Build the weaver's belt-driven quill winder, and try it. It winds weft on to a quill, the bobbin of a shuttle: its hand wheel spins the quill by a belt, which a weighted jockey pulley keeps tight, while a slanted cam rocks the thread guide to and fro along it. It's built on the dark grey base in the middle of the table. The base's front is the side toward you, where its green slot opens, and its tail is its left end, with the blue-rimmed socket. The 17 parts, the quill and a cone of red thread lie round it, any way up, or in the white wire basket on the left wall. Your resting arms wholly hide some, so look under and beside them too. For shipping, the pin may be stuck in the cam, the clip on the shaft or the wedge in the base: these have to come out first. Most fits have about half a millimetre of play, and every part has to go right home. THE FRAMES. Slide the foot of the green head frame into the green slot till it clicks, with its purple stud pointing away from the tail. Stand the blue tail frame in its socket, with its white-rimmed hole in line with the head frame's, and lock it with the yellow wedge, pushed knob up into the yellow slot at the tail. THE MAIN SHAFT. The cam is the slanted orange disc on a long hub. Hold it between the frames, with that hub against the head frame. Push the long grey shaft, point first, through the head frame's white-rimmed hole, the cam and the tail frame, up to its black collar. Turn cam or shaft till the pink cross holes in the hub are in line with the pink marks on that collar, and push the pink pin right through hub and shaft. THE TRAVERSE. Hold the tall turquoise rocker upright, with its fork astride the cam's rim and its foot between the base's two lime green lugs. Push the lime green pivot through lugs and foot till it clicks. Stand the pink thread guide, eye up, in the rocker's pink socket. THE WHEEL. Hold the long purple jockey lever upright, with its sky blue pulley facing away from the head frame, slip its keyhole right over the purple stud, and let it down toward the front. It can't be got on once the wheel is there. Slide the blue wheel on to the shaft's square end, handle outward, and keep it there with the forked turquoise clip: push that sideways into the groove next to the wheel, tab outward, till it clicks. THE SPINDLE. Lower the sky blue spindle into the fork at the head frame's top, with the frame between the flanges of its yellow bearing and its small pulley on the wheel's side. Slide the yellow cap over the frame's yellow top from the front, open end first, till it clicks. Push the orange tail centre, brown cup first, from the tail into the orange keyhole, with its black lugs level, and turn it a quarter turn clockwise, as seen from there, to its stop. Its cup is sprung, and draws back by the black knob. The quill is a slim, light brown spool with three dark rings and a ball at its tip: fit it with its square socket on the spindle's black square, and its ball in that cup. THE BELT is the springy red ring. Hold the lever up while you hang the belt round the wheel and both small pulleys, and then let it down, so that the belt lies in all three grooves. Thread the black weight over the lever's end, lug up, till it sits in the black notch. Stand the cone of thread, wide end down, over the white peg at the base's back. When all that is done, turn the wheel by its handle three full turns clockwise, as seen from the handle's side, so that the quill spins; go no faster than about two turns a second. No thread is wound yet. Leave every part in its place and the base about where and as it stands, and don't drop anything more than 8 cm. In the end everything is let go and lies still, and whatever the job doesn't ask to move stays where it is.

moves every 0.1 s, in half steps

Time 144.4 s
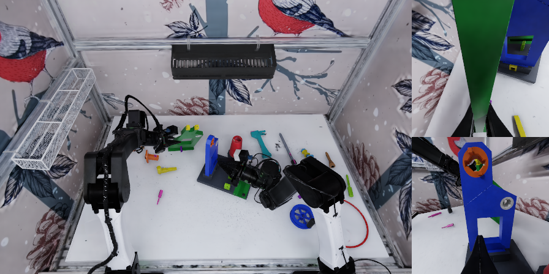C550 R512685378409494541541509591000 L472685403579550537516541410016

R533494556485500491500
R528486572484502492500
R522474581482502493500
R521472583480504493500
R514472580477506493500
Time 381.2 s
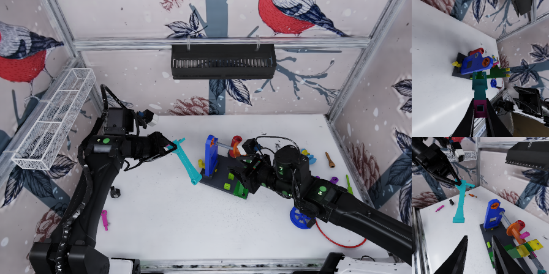C550 R523646349431537562566498575040 L478644360566562543573434482016

R648626515509542433500 L603476479532516538500
R625652522499538433500 L605470475542514541500
R598650526493530442500 L604464471552508541500
R581634523492526450500 L600454469559502538500
R560598519495520464500 L583460489567490534500
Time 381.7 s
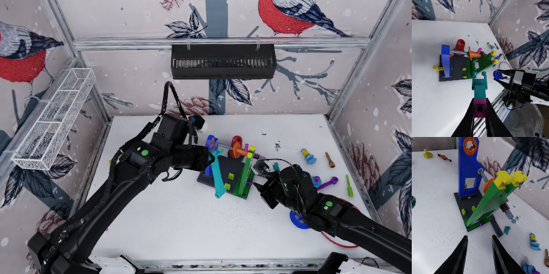C550 R545672350461558571573473562040 L507643348561567542578460452016

R545574516496516472500 L568470513574480531500
R527538515501510484500 L538512562570464529500
R512514516504508492500 L516556596566452530500
R505502516505506496500 L498590622554450527500
R501500514503506498500 L501600626545456523500
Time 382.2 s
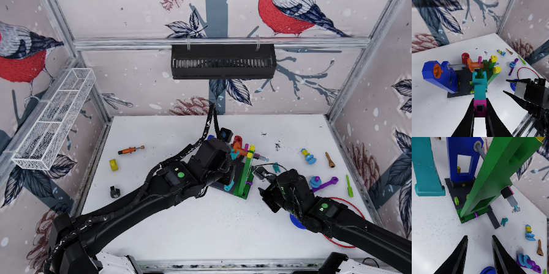C550 R550679350469562572573467560040 L518655355542561567587492452016

R500502513 L506580606537468512500
R501502512 L512556584532478503500
R500498510 L506532561529484498500
R499494508 L497522545525486496500
R498492507 L489508531520488497500
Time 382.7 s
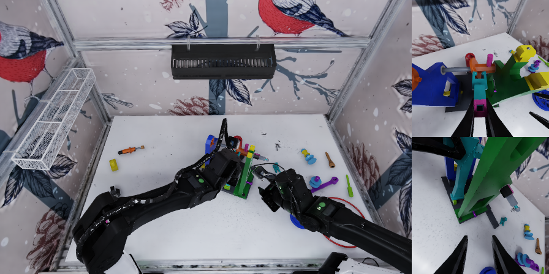C550 R550680351471563573573466559040 L522670365536556575590500457016

R498494504 L484500525514488499500
R497494502 L481494522513488500500
R498494501 L481498517511488501500
R498494501 L479500516510488503500
R498494501 L479504516508488504500
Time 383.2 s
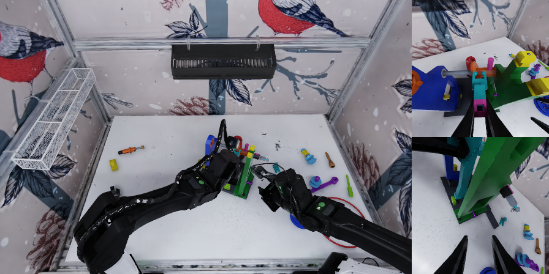C550 R550680352471562573574466558040 L522669367536552578591500458016

R498494501 L481504512505490504500
R498496501 L486502508502494503500
L491502505
hold
hold
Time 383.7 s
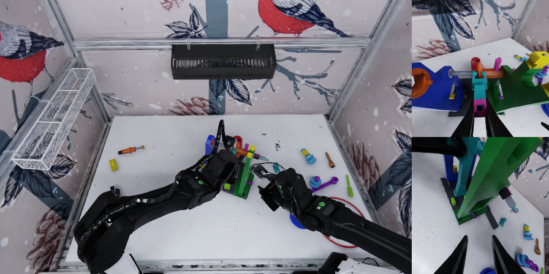C550 R550679352471562573574466558040 L520670368532551580592502462016

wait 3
L502504496
L504506492500500497500
L504510492
L507510492
L506508495
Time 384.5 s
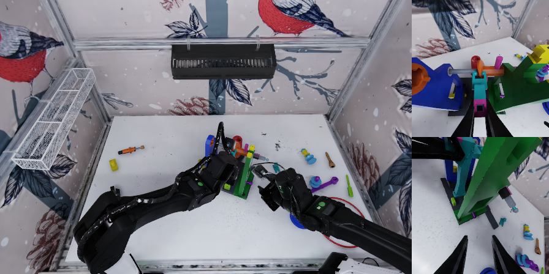C550 R550679352471562573574466558040 L520671368532550580592502462016

L506512495
L506516495
L506518495
L506514495
L506508498
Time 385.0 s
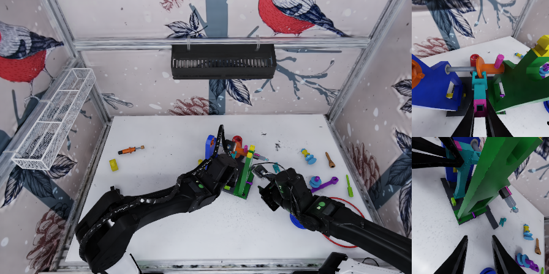C550 R550679352471562573574466558040 L520674368532550580592502461016

L506502498
L503502498
L503500498
L503500498
L503502498
hold
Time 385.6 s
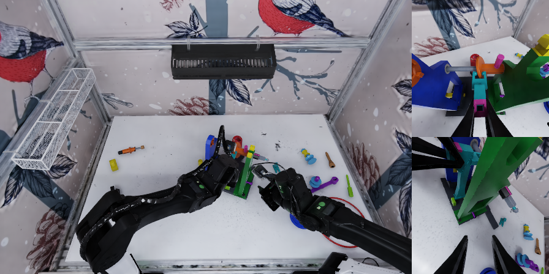C550 R550679352471562573574466558040 L520674367532550580593502462016

hold
hold
hold
L503504498
L505508496500500497500
L505514496
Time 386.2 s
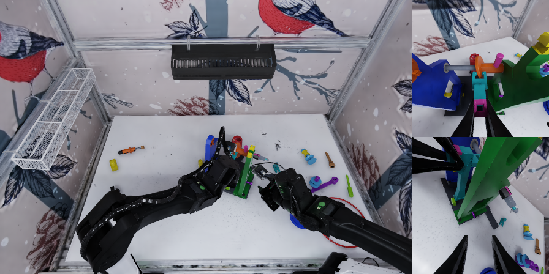C550 R550679352471562573574466558040 L521675367532550581593501463016

L505516496502502496500
L505516496
L508516497
L508512497
L509514498
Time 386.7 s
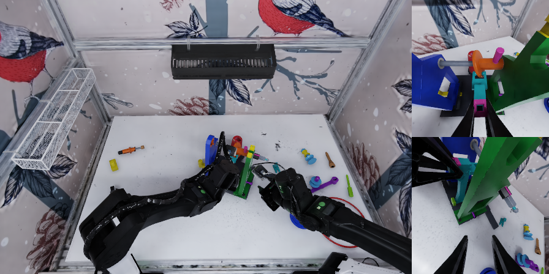C550 R550679352471562573574466558040 L522678366533549581593500462016

L508514497
L506512498
L504506499
hold
hold
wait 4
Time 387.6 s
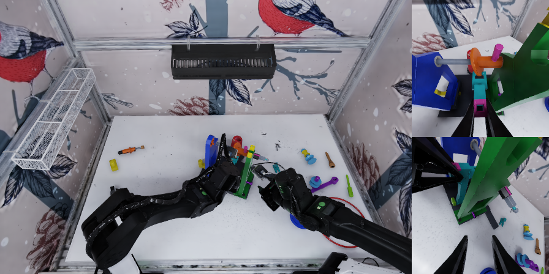C550 R550679352471562573574466558040 L522679366533549581593500462016

L503502500497500500520
L503502500497500500520
L500502500498500501513
hold
L499496498
L499496498
L499496498
L499496498
L499496498
L499496498
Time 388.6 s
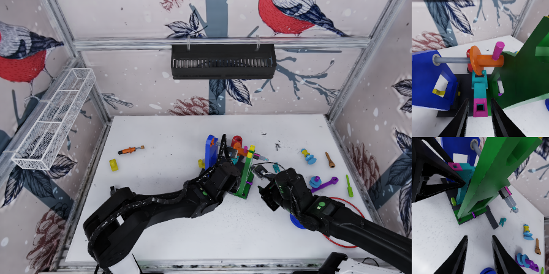C550 R550679352471562573574466558040 L523681366533549581593500462035

L500496500
L500494500
L500492500
L502492499
L500494500
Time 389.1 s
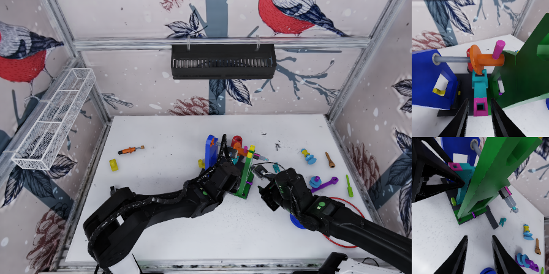C550 R550679352471562573574466558040 L522681366533550580593500462035

L500494500
L502494499
L500494500
L500494500
L502496499
L500498500
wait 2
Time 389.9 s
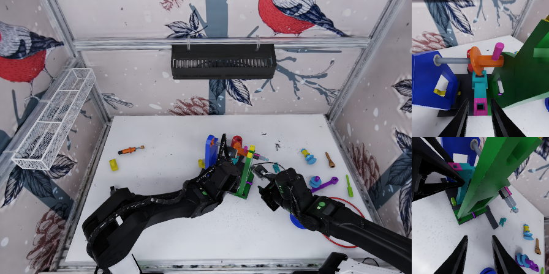C550 R550679352471562573574466558040 L522680366533549581593500462035

R510480500500502500479 L497492490
R521460501499506498479 L493486478
R544426499496514498489 L486480465
R563402497496518498500 L478482459
R597404498485532494500 L470496460496496505500
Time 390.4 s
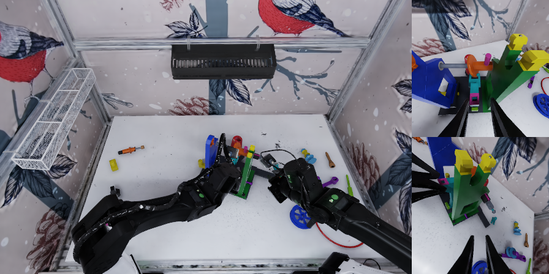C550 R556665354476561576579466552020 L523672361537545581591498460035

R623424499472540486500 L468512464495494506500
R642474517455552481500 L472526476493494508500
R650518531443556481500 L476534488493494508500
R650568541435558484500 L481534495493494508500
R645590545434556490500 L482532496493494508500
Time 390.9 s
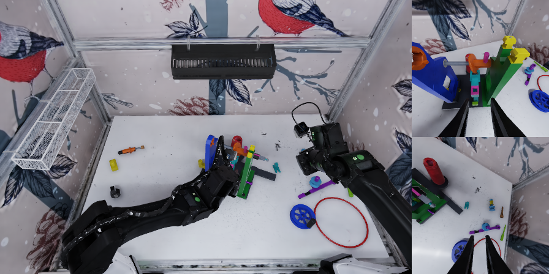C550 R586658365510577563592468524020 L521671358537546581591498459035

R639596540440550498500 L483530498495494506500
R635594538447548503500 L483528498495494506500
R635598525452546507500 L486524498496494505500
R632600517456544509500 L490518500
R630606501457542510500 L496510501
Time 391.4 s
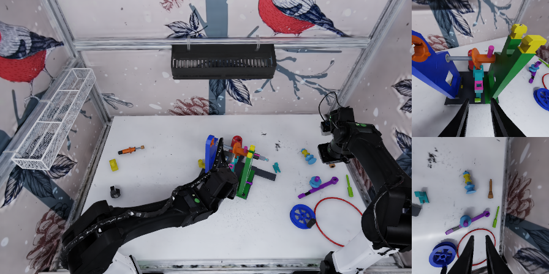C550 R617677375526593528596474498020 L519673357534548581592499462035

R628608493460542513500 L498506501
R615604479464538515500 L500504500
R604600471467534516500 L501504502
R577586466471526515500 L503504500
R556578467475520514500 L502504499
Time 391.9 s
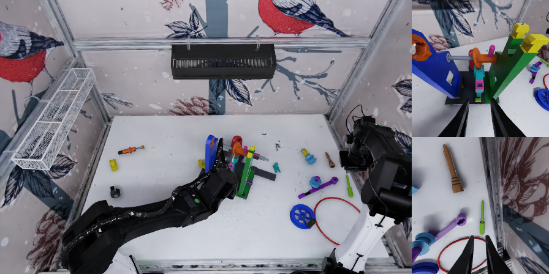C550 R643697372523597503595479477020 L519674357533548581593500462035

R529566472483512511500 L501504502
R513558477486506508500 L503504500
R499540486490500507500 L502504499
R493532488492500506500
R488526484491498505500
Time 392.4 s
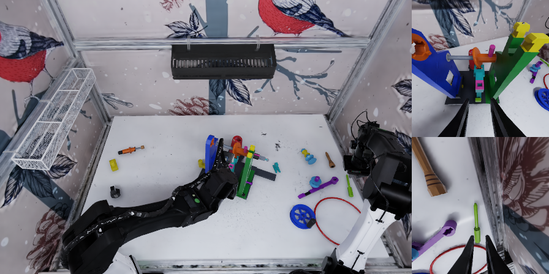C550 R647702371521598500594480473020 L519674358533549581593500462035

R488524481491498505500
R488524481489498506500
R489524479489498506500
R488520481489498506500
R489518483491498505500
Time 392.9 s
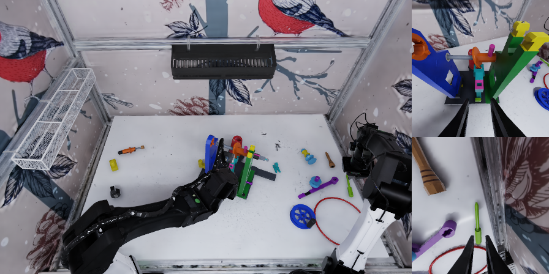C550 R646704370520598498594480474020 L519674357533549581593500462035

R494510489492498503500
R497504492
hold
hold
hold
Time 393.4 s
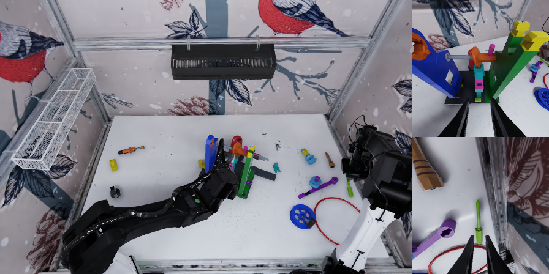C550 R645706369519598495595481475020 L519674357533549581593500462035

R500496503
R500496503
R502496503
R502496503
R502496503
R501496504
R502496503
R502508503
R502518503
R502528503
R503536500500498500500
R503538498
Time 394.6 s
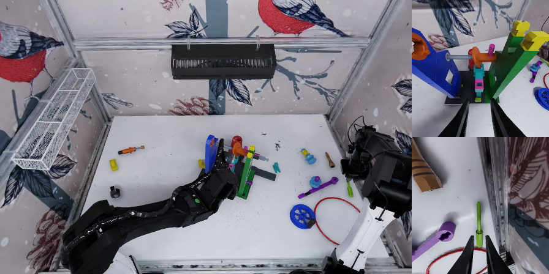C550 R646708369519598495595481475020 L519674357533549581593500462035

R502534496
R503530498
R503530498
R505530496
R504528495
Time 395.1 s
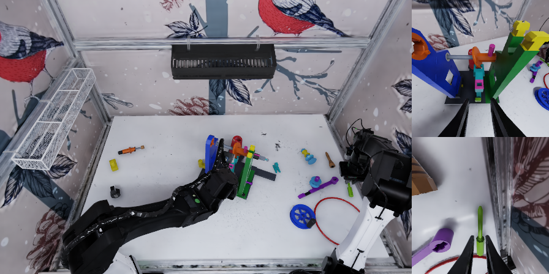C550 R646711370519598495595481476020 L519674357533549581593500462035

R502524496500500500486
R501518494500500500486
R501516494500500500494
R500514493
R500512493
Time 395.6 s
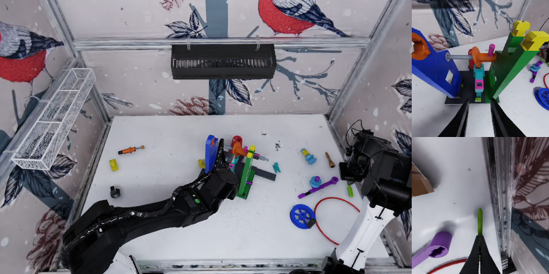C550 R646712370519598496595481476002 L519674357533549581593500462035

R500512493
R499510496
R499508496
R499508496
R499508496
R499508496
R499508496
R499508496
R499508496
R499508496
R499508496
R499508496
R499508496
R499508496
R499508496498500501514
R499508496498500501514
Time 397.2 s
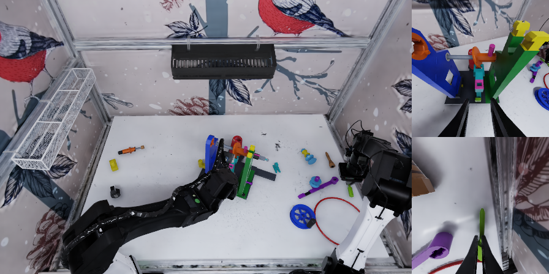C550 R646713370518598496595482476011 L519674357533549581593500462035

R501508494500500500508
R501506494
R501506494
R501506494
R501506494
R501506494
R501506494
R501506494
R501506494
R501506494
R501506494
R501506494
R501506494
R501506494
R501506494
R501506494
R501506494
R504512495
R504516495
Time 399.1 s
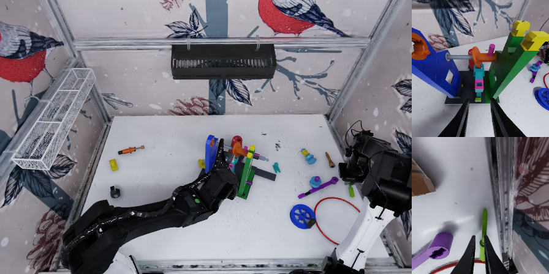C550 R646713370518598497595482476015 L519674357533549581593500462035

R504516495497502500490
R504516495497502500490
R501516494
R494518495
R495518496
R494518495
R495518496
R494518495
R494518495
R494518495
R494518495
R494518495
R494518495
R494518495
R494518495
R494518495
R494518495
R494518495
R494518495
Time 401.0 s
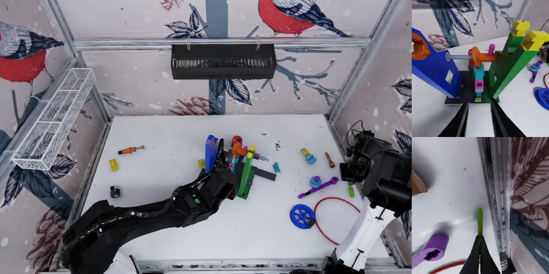C550 R647713369521598497595479476002 L519674357533549581593500462035

R499516496498502504518
R504514495501502504518
R504512495501502504510
R505512494
R506512495
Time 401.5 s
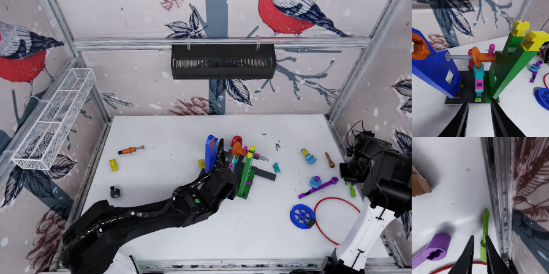C550 R647713370519598498595482476019 L519674357533549581593500462035

R506510495
R506510495
R507510492
R508512494
R508510494
R507512492
R505512494
R506512495
R506512495
R506512495
R505512494
R505512494
R506512495
R506512495
R506510495
R505512494
R506510495
R506512495
R506510495
R505510494
R506512495
R506512495
R505510494
R506512495
R505512494
R505512494
R505512494
R506512495
R504502495
R500494497
R496486498
R491478502500500500500
R491478502
R494478502
R496478501
R496478501
R496478501
R496478501
R497478502
R497480502
R500480507
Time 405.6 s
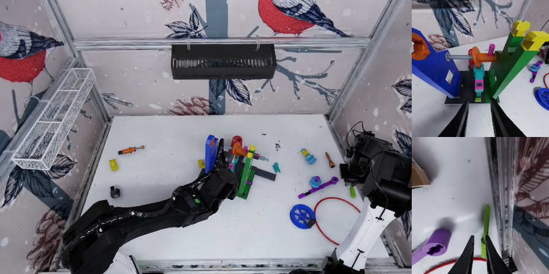C550 R646713368517598495596482476019 L519674357533549581593500462035

R503482513506500498500
R504484515508500497500
R501490512
R500498507
R500504503
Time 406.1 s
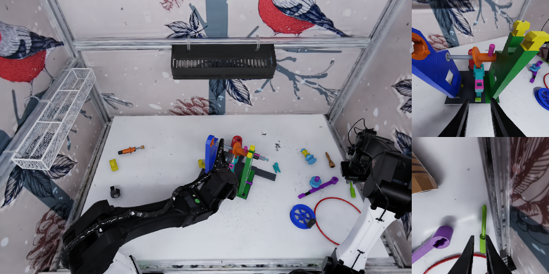C550 R646710369518598498595482476019 L519674357533549581593500462035

R498506501
R500506500
R500506500
R500506500
R499504498
R498506497
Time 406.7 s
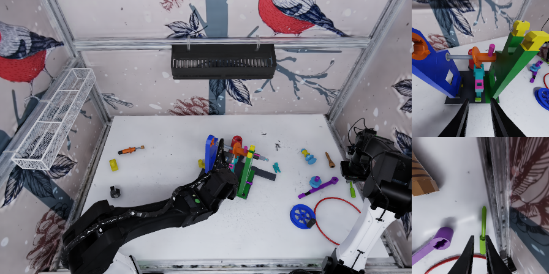C550 R647710370519598499595482475019 L519674357533549581593500462035

R498504497
R498506497
R505506491496502501500
R515506486496504501500
R513506487
R515508486
R516512485
R517516487
R516522488
R511522491
R510526493
